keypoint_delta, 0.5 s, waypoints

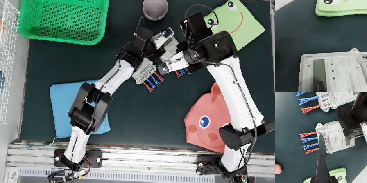R 163 730 220, -11 98 17, -43 -20 88, 18. L 114 877 331, 69 57 45, 54 1 -84, 0. Camera 940, 0 99 13, 100 0 0

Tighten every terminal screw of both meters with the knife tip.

R507505508469493521530506483 L498507497498505496498505496
